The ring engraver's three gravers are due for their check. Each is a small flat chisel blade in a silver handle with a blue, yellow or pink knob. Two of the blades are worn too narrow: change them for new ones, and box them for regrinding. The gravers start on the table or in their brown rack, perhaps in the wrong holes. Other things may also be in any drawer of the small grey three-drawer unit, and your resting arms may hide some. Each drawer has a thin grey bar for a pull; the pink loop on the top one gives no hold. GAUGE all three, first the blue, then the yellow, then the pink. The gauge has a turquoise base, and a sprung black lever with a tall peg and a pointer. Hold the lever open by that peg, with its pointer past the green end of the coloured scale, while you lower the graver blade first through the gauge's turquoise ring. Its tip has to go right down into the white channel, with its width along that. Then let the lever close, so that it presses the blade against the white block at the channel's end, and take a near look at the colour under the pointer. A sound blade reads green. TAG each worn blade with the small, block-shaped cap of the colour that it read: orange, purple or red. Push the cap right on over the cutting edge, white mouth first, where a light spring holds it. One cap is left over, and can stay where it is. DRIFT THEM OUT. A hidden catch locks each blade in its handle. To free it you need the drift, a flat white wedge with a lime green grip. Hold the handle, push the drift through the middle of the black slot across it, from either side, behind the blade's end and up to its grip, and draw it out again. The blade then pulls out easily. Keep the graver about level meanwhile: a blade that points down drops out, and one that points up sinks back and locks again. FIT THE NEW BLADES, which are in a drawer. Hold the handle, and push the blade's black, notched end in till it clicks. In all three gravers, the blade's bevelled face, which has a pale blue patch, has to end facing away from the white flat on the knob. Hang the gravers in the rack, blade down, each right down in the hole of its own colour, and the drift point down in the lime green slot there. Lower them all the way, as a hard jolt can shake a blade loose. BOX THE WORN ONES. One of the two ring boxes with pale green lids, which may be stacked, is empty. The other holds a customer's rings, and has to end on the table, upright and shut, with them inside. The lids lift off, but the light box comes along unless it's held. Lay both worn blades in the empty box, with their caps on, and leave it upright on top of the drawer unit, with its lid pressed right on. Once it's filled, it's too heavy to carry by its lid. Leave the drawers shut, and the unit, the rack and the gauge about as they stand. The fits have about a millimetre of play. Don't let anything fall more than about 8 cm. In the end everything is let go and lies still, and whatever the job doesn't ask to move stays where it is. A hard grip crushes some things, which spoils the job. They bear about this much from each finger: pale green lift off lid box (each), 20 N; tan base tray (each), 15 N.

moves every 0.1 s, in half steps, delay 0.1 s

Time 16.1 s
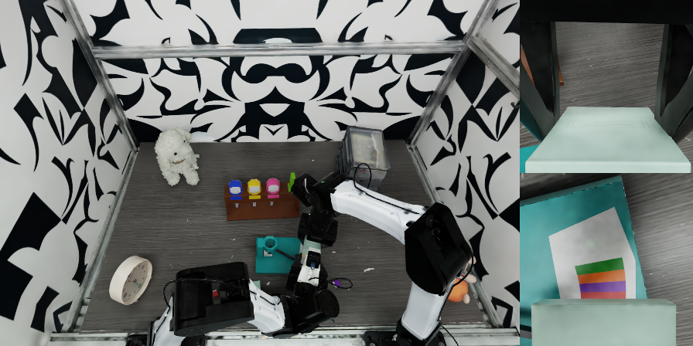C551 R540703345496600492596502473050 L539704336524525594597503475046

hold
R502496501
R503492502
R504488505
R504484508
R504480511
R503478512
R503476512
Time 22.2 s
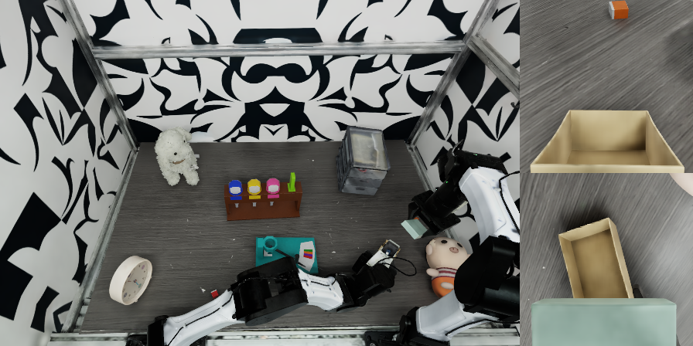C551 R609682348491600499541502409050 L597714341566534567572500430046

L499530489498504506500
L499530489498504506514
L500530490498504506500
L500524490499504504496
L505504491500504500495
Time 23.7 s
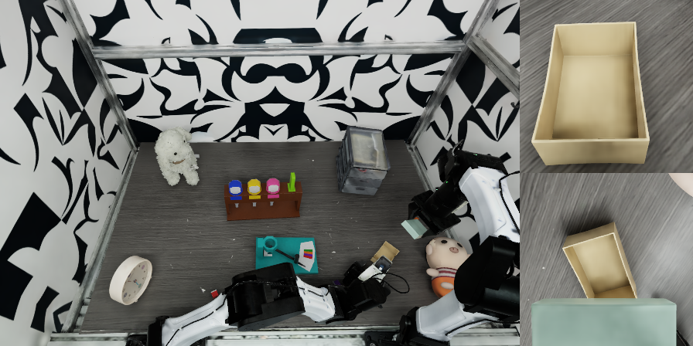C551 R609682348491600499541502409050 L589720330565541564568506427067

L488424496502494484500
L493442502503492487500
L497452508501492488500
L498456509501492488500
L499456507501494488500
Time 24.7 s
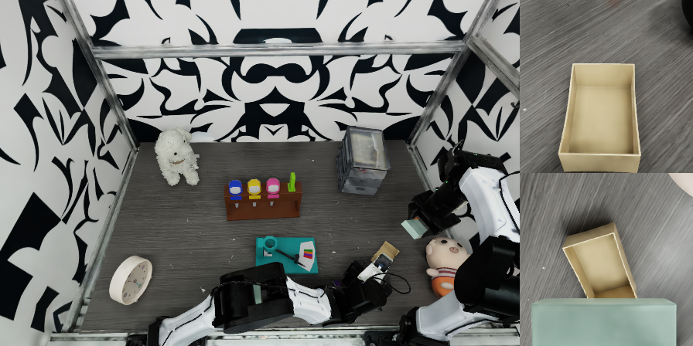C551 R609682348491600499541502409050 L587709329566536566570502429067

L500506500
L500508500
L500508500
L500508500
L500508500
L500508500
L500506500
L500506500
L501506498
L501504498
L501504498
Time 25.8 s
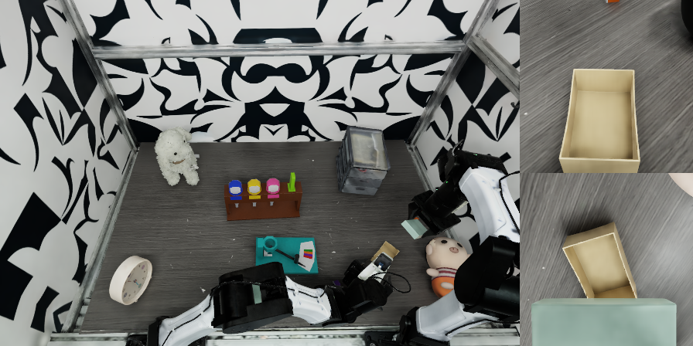C551 R609682348491600499541502409050 L587709329566536566570502429067

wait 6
L485504503496502505495
L471506508493502509495
L430496522485502516500
L391480539478502521500
L363452558476498522500
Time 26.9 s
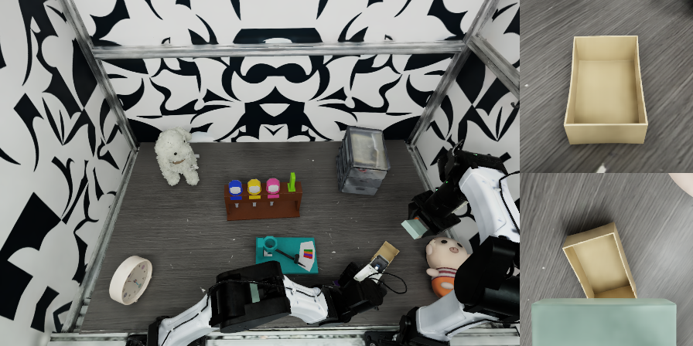C551 R609682348491600499541502409050 L582713329564544562568504427063

L358438565474496520500
R490508520508490496500 L359448555473498522500
R481514538515480491500 L354468544469502527500
R446530567527456485500 L348484539468504531500
R413544589536434480500 L343488535469506534500
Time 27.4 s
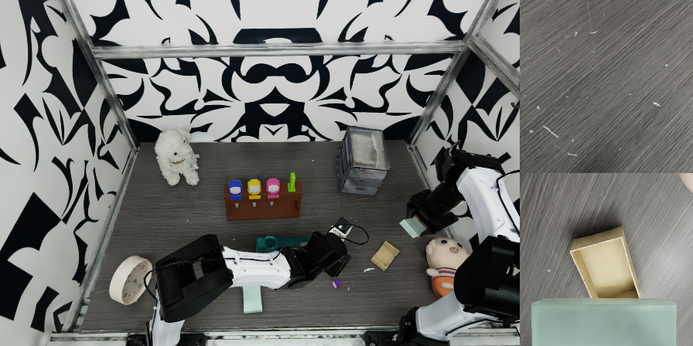C551 R607683350493600501546504411050 L555699344556559557571500430063

R387550602543420478500 L343484532469506534500
R382550613548416477500 L345482529467508533500
R381548618551416476500 L348480526467508533500
R378550621551418476500 L353470530468508528500
R375556621551418476500 L360458530469510527500
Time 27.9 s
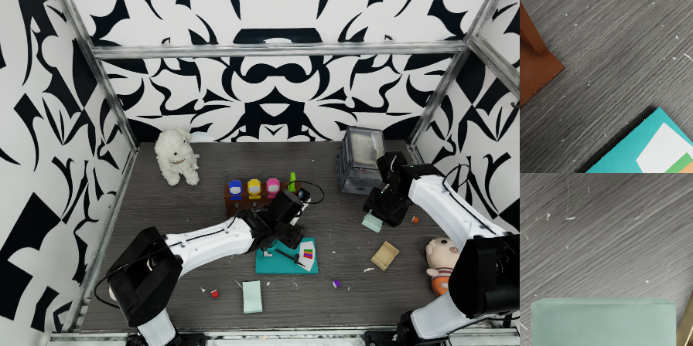C551 R583693363499598519585511449050 L525693357543578546574500433063

R373558621550418478500 L360454528470510525500
R373558614550422481500 L360452528470510525500
R373554611549424482500 L359458525469510524500
R398556588540442488500 L371466526470508522500
R420554570533458493500 L382480525470508522500
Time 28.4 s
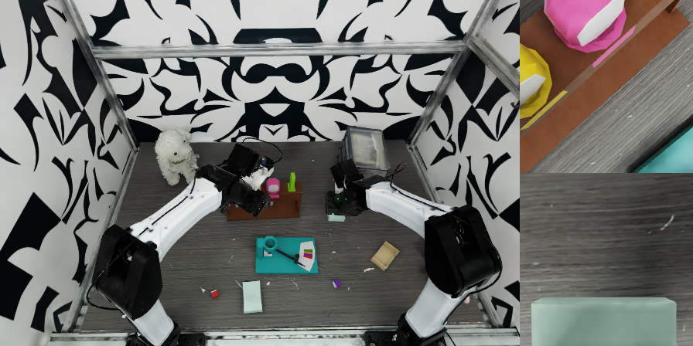C551 R560707378495592539600506500050 L498680371532587537576500435063

R456552544522478497500 L413496514474508518500
R475550526514488498500 L438500505479506514500
R485542516508494499500 L465502496484506508500
R487534510506496499500 L481502495489504504500
R487522510506496502500 L489506494492504501500
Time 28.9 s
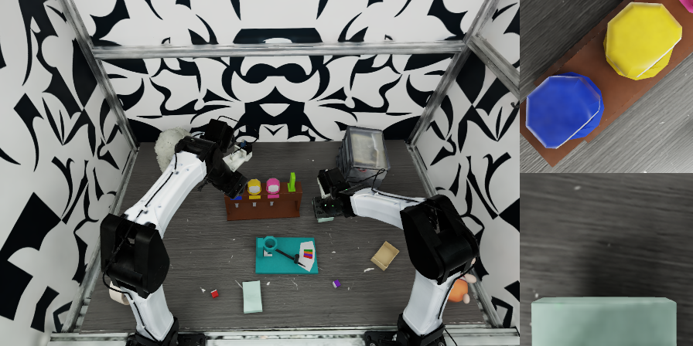C551 R554716383492589545599502514050 L483676377524592530576501436063

R487516507506498502500 L492508494492502501500
R485518509506498502500 L495508494494502501500
R487522507 L496506495
R488526506 L495506494
R488530503 L496506495
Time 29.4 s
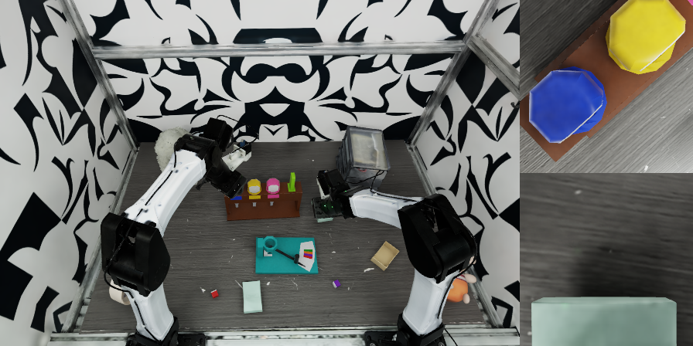C551 R554717383492588546599502514050 L483676377523593529576501435063

R489526504 L495506496
R488520506 L495506496
R488514506 L497506498
R488512506 L500504497
R489514504503498500514 L501504498
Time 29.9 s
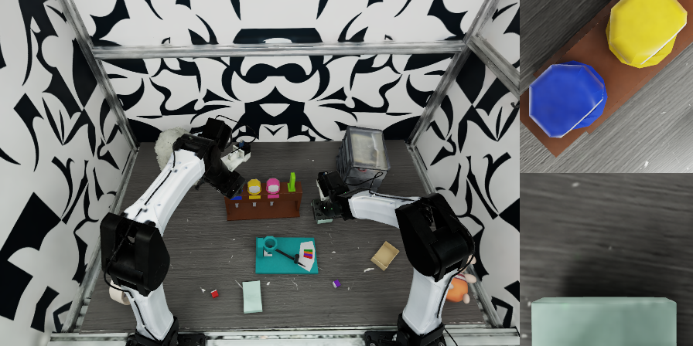C551 R554719383492588546599502514050 L482676377524593527576500435063

R490514503 L501504498
R493508502502498501496
R497502500502500501495
R499498502502500501513
R499498502500500500517
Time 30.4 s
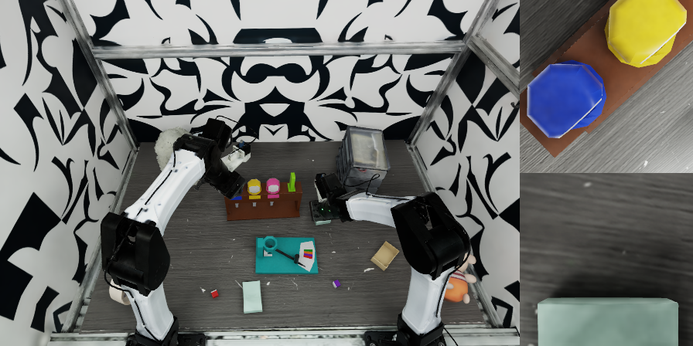C551 R553721384491588547599502515058 L482676377524593527576500435063

R500498500500500500508
hold
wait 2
R502496497497500500500 L503504515500502500500
R503494492496500499500 L504508531502504501500
R504478488 L509518557507506501500
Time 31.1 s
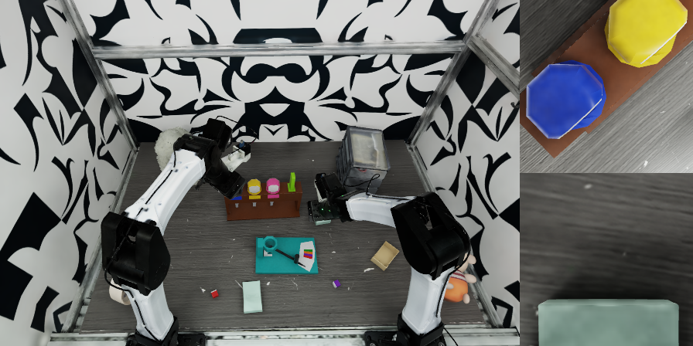C551 R553721384491588547599502515070 L482677377523594526575499434063

R504460485 L511518580514506498500
R503438490 L508518565515504497500
R498416496 L507516543515502497500
R494420505508500503500 L504506524512502497500
R491434508509500505500 L503504512508502499500
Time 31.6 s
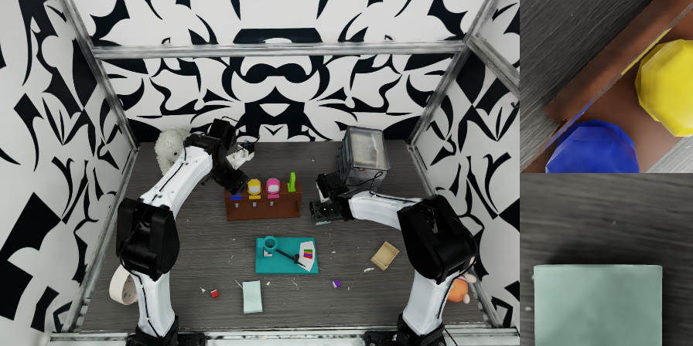C551 R554717381493590544599501515070 L484685386523593527574501433063

R495456506505500504500 L503492512508502499500
R496468505 L501488511507500498500
R497468508 L501490508506500499500
R495468509505500504500 L501490506
R495468509506502505500 L502500507
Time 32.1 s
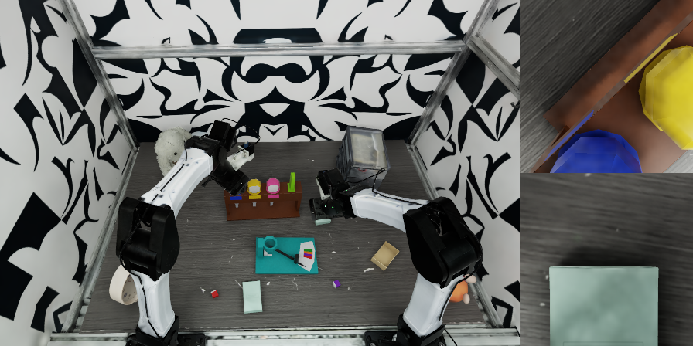C551 R554714381493590544599501515070 L484686386524593528574502433063

R494468511506502505500 L504508508500500500500
R495470509506500505500 L502518507
R495474509505500504500 L502526507496502502500
R498486503 L504532508493502502500
L504536505492502504500
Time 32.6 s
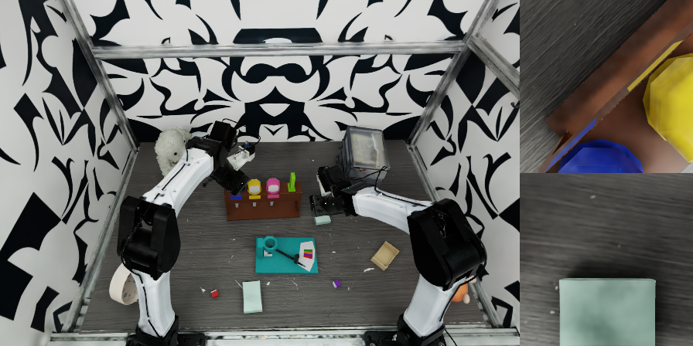C551 R553710382491588547599502515070 L484687387524593528574502432063

R502506497 L504524505493500502487
R501506498 L504508505497500500487
R500504497 L504496505500500500487
R500504497 L504494505503500500493
R500504497 L504492505503500500491
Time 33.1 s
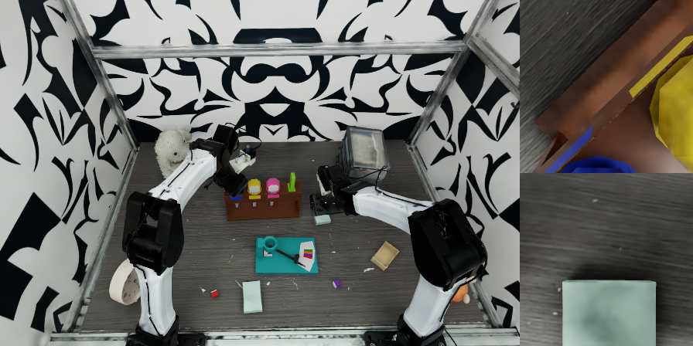C551 R553710382491588547599502515070 L484692387522594525574500432046

R501504498 L506492502501502498494
R501504498 L506494502500502497460
R501504498 L506494502500502497460
R501504498 L504494501501502498461
R501504498 L504496501501500498461
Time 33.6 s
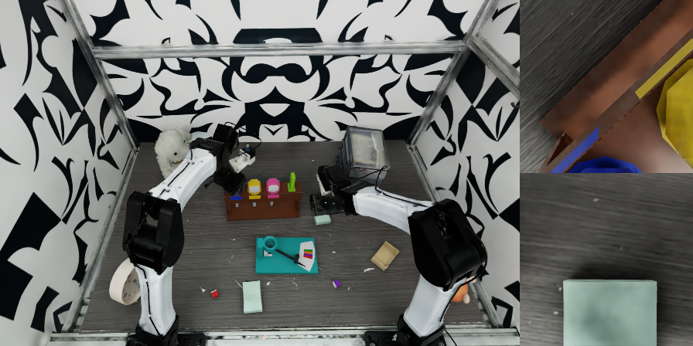C551 R553710382491588546599502516070 L484692388522594525574500433040

R501504498 L503496500
R501504498 L502496501
L502496501
R501504498 L502496501
R500504497 L502496501
R501504498 L502496501
R501504498 L502496501
L502496501
L502496501
L502496501
L502496501
L502496501
L502496501
hold
L502496501
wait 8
R486496492499482504463 L500496500
R471494482497464510463 L500494497500500500490
R452478468500436520480 L498486496497500500490
R439458461505414526500 L498478493
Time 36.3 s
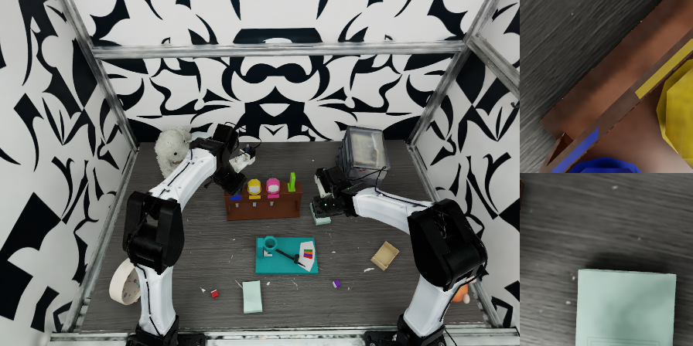C551 R551711380485589543597505524035 L484692388522594525574500433040

R435438457517400536500 L496468492
R430426456526392541500 L497466490
R428426452536390545500 L497462490
R426426448543390549500 L497458490
R428426446551394552500 L496456489495500504490
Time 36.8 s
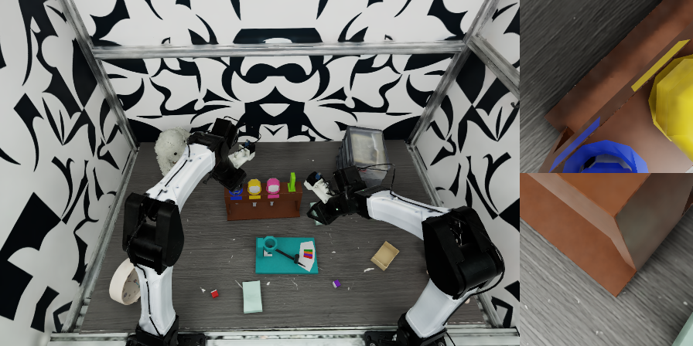C551 R543705372446579529568520571035 L484686388523594525574500433040

R432424444558398555500 L496458489
R438426449561408555500 L496462489495500504490
R444430451559418554500 L496474489494500505490
R458446460547438544500 L491478485489500507490
R469464468534454534500 L488480480487500510490
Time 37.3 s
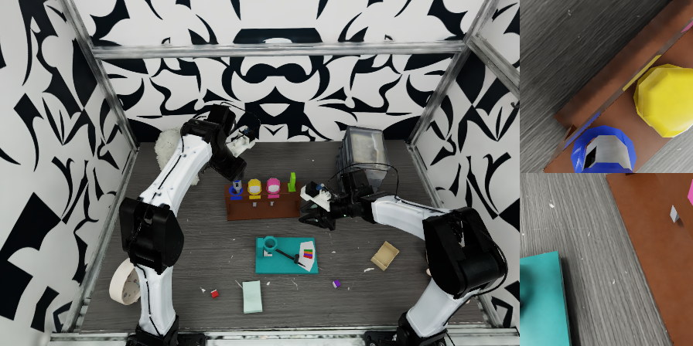C551 R533696364416552511517507598035 L485673388526592528574500432040

R483484476520472523500 L485478483486498512490
R489494484509482515500 L485482483486498512490
R496498489503488510500 L491486475489496511490
R498498493502492507500 L500488464490496510490
R498498493501494506500 L523494432489496511490
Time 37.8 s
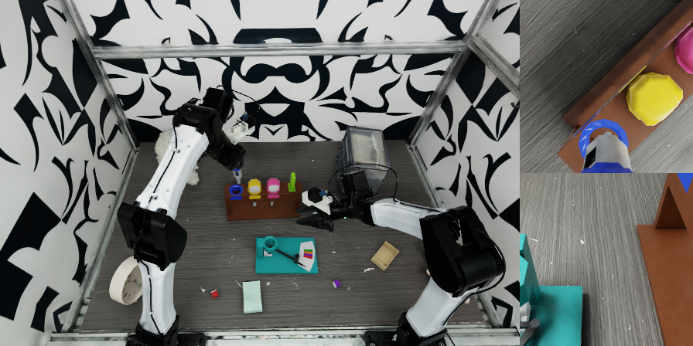C551 R531694361409542504503497600035 L486661388528591531574501432040

R499498494499494504500 L544484405491496511490
R501500493498494503500 L556484382497496510490
R499500494498496503500 L559490371500496510490
L555518381500494510490
L554544395503492510490
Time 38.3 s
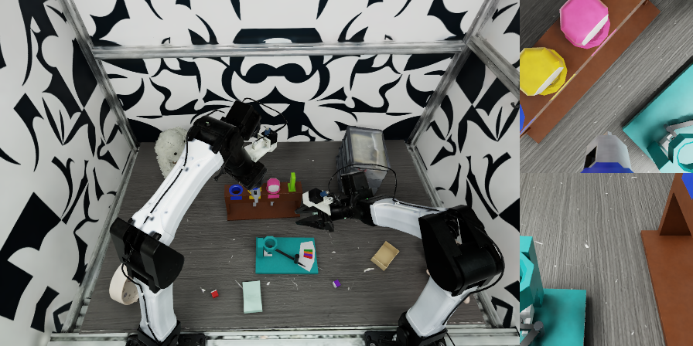C551 R530694361409540503501496600035 L501657366530592526570497428040

L548566413501492511490
L542570424501494511490
L522558459504494511490
L504548482506492512490
L485536506507490513490
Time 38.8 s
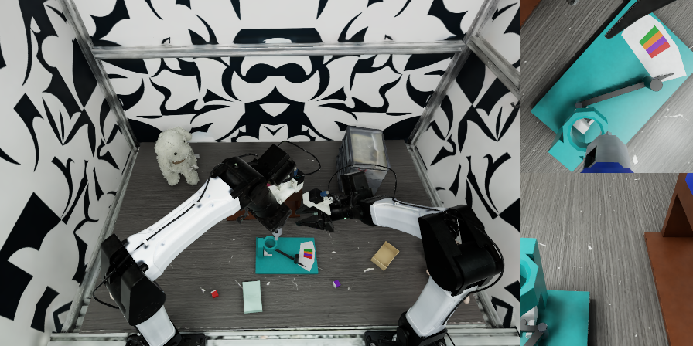C551 R530694360408540502501497600035 L514666344531593520565494424040

L479530511507490513490
L476522512507492513490
L474516510506494512490
L474514510506494512490
L475514509505494514490
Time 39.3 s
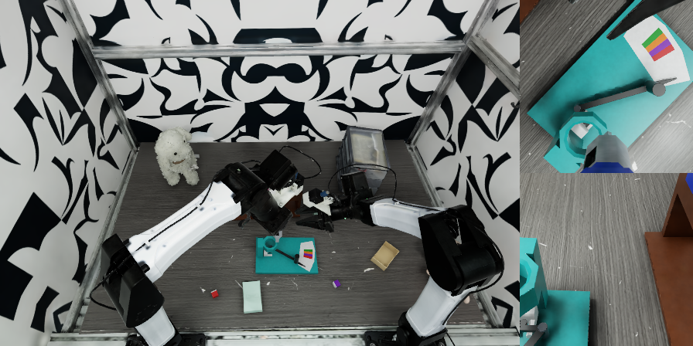C551 R530694360408540502501497600035 L514669344531593521567495426040

L477516507505496514490
L477518507505496514490
L478516506505496514490
L485510503504498511490
L490502503502498507490
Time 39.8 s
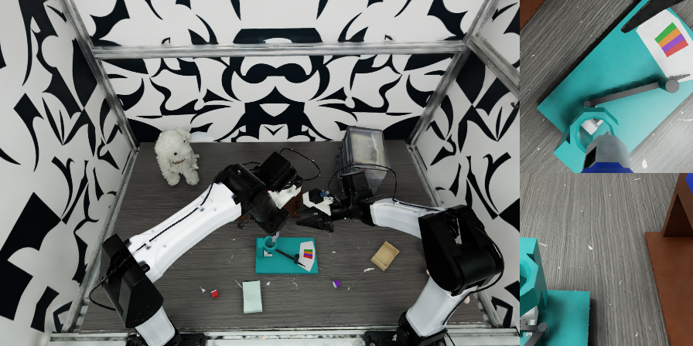C551 R530694360408540502501497600035 L512670345527594523568499427040

L492502501
L496502499
hold
hold
hold
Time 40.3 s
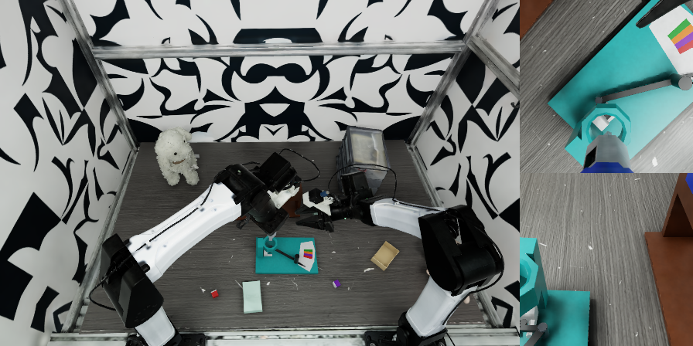C551 R530694360408540502501497600035 L511671345524594524569501428040

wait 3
R506508489
R512516479503500500500
R527540442501500498500
R540560409498500499500
R544564395498500499500
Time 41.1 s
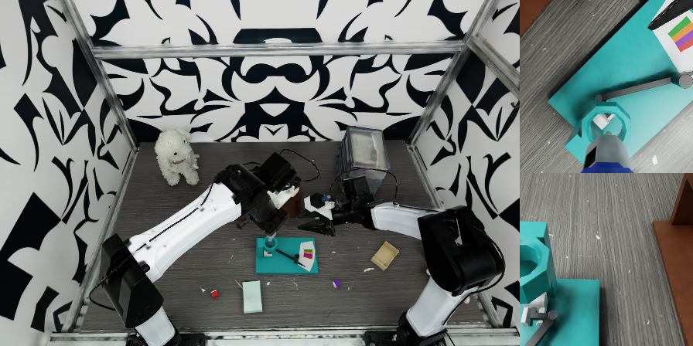C551 R533698356409541501501500600034 L511671345524594524569501428040

R539554401503500500500
R513536434507500501500
R493526459509500502500
R474514485510500503500
R465512490508500503500
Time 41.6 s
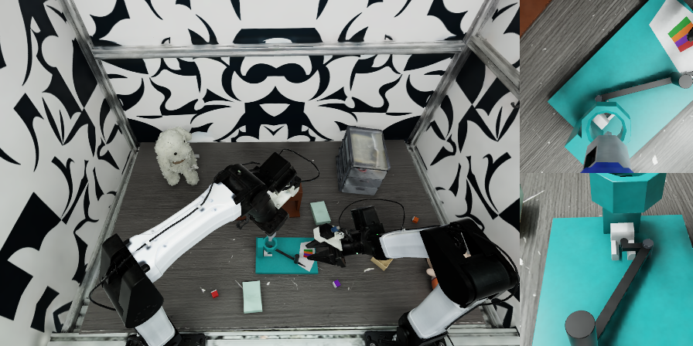C551 R538709340410543501502504600034 L511671345524594524569501428040

R462518491
R466522491
R472520491498502499500
R477518490
R486514489500500497480
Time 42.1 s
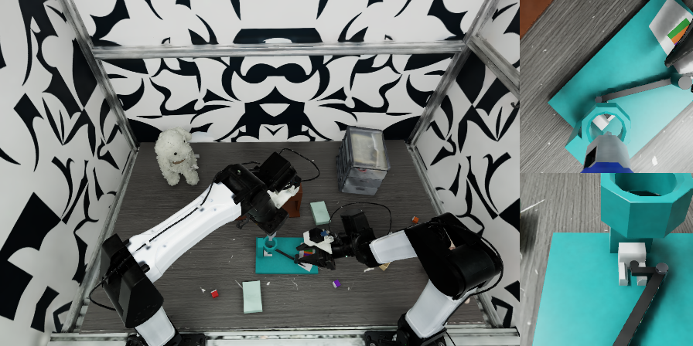C551 R531712339409542500501502600034 L511670345524594524569501428040

R491512488500500497480
R499512489498500499489
R502510494
R507510501
R511508509
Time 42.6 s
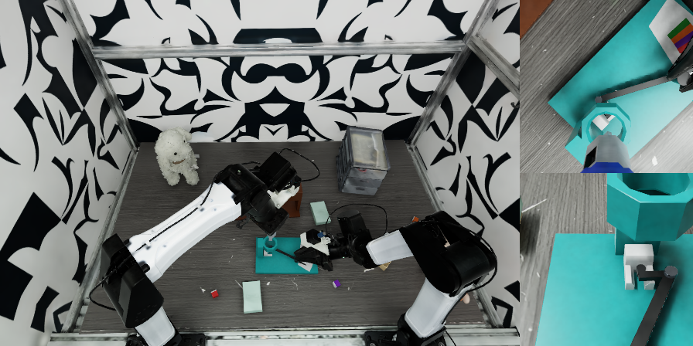C551 R530713339409542499500503600015 L511670345524594524569501428040

R512506514
R514504524
R512502527
R509500527
R508500526
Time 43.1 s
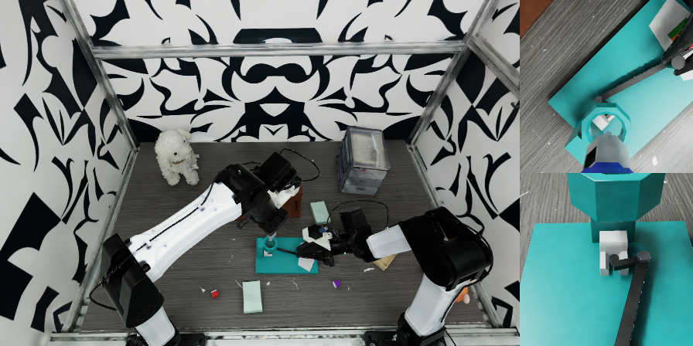C551 R532714343409542500502504600015 L511671345524594524569501428040

R505500526
R503498525
R500498526
R501498518
R499496512502498501500
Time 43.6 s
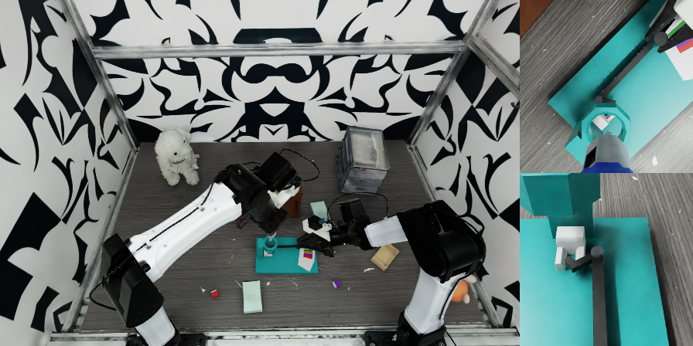C551 R533714350410543500502504600015 L511671345524594524569501428040

R500498503
hold
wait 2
L499502502
L496506502
L496510505
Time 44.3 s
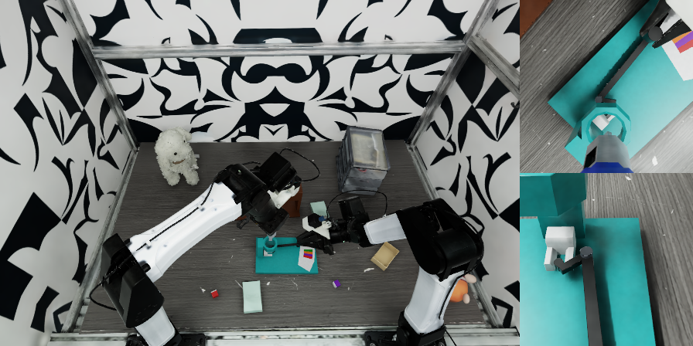C551 R533714351410543500502503600015 L511671345524594524569501428040

L498512506497500500490
L498518506498500499490
L496524505500500497490
L498524503
L494526501501500496490
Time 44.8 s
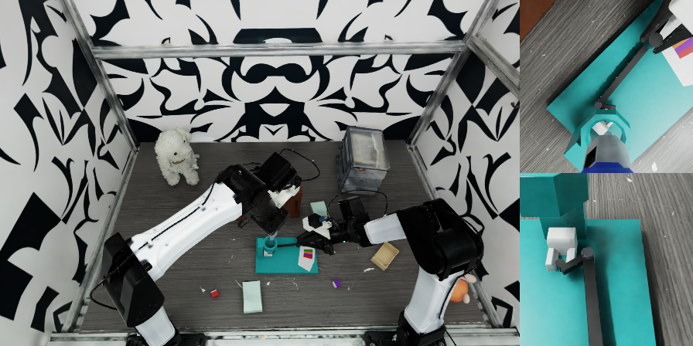C551 R533714351410543500501503600015 L512671346525594524569500428040

L494518501502500494490
L493516499503500492490
L490508500505500494490
L490504500506500492490
L492502501506500492490
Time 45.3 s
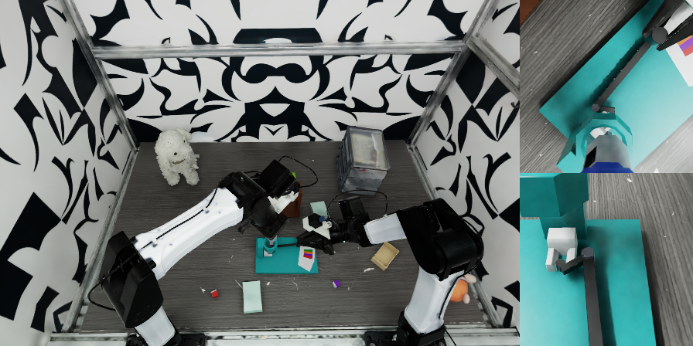C551 R533714351410543500501503600015 L512678346525594523569500428040

L490504497505500494490
L488506496505500494490
L486506495502500494490
L486504495
L490504497
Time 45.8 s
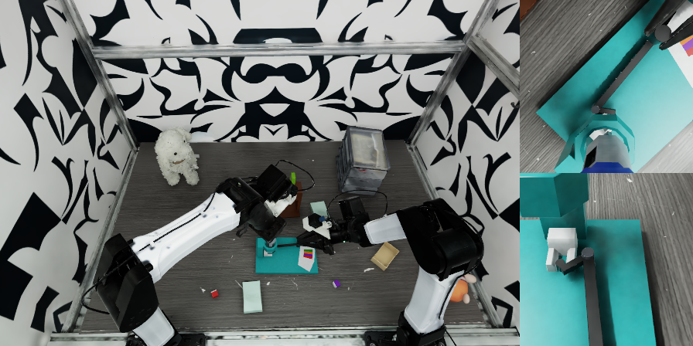C551 R533714351410543500501503600015 L511680345527593524569499428040

L492506497501500498490
L494508498
L496510499499500502490
L494510498
L494510498
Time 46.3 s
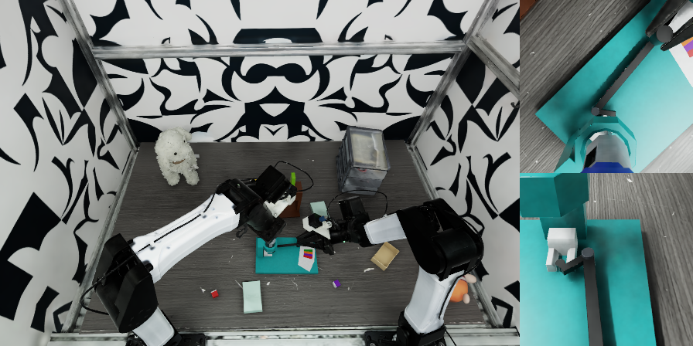C551 R533714351410543500501503600015 L511681346527593524569499428040

L494510498
L494510498
L494510498
L494510498
L494510498
L494510498
L494508498
L496504499
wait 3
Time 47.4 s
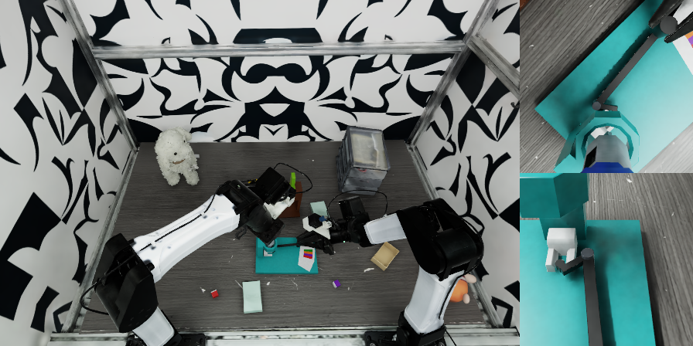C551 R533714351409543500501503600015 L510683345526594523569499428040

hold
L500500500
L502504501
L502506501497500500490
L502506501
L503508502
L506510502
L509514502
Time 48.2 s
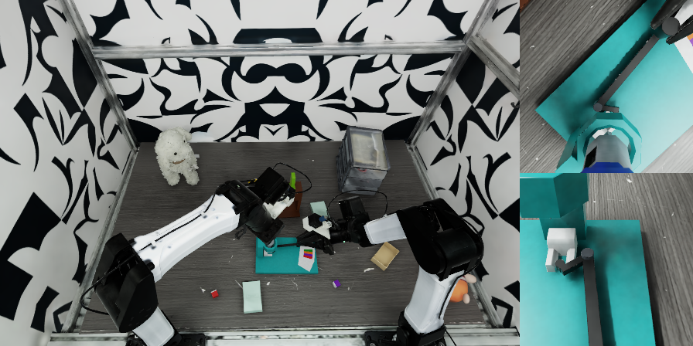C551 R533714351409543500501503600015 L510683346526594523570499428040

L508520503500502500490
L506522502
L506526499
L506516502
L508514503
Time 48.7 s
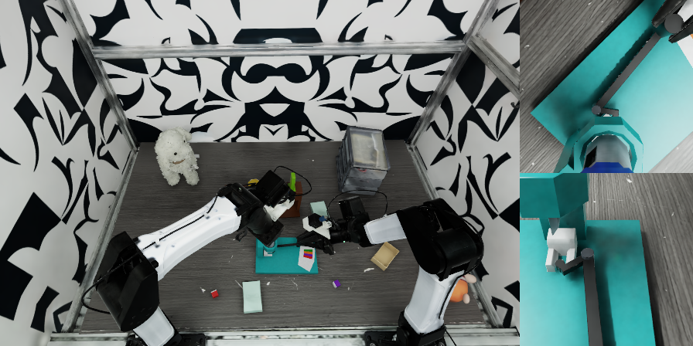C551 R533714351409543500501503600015 L510687346526594523569498428040

L508516503
L506516502
L506516502
L504518501
L504516501
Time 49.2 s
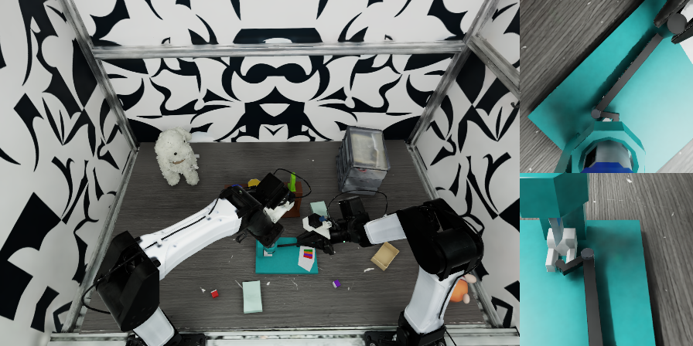C551 R533714351409543500501503600015 L510689346526594523569498428040

L504516501
L504512501
L506514499500500503490
L506516499
L506516499
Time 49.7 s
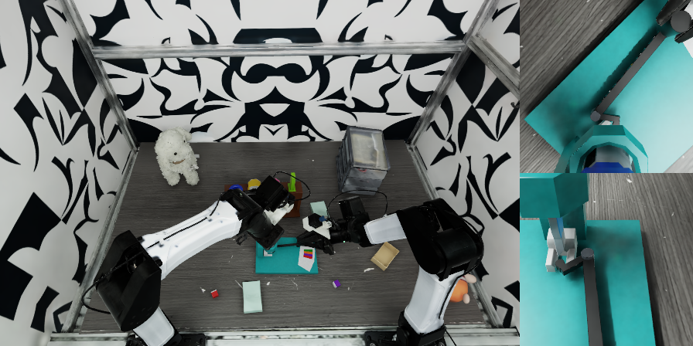C551 R533714351409543500501503600015 L510691346526594523569498428040

L506518499499500504490
L507518498
L505518496
L504514498
L503510500
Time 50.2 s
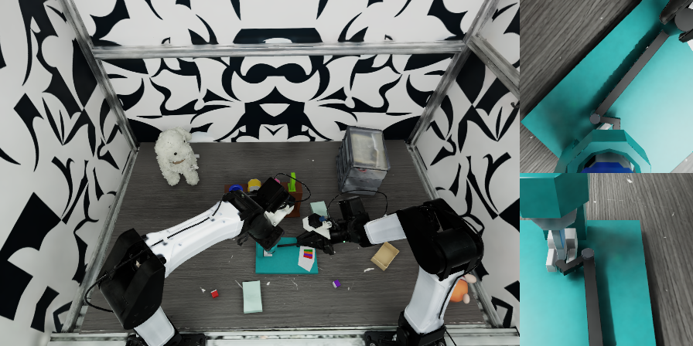C551 R533714351409542500501503600015 L510693346526594522569498428040

L503506500
L503506500
L503506500
L503506500
L503506500
L503506500
